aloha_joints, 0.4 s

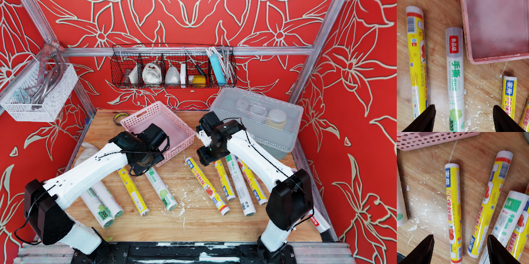R joints 34 97 90 -66 -2 2, 313 -97 176, 24 19 -95, 51 -86 -4, 62. L joints -38 90 81 -67 -18 -71, 290 141 177, 38 9 -92, 55 -82 15, 71. Camera -138 -59 874, 64 1 -77, 0 -100 -1
[-0.658, 1.563, 1.420, -1.166, -0.310, -1.244, 0.77, 0.588, 1.691, 1.573, -1.148, -0.027, 0.033, 0.67]

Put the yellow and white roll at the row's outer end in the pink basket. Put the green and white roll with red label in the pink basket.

[-0.663, 1.576, 1.447, -1.219, -0.308, -1.272, 0.76, 0.625, 1.771, 1.691, -1.275, -0.056, 0.044, 0.67]
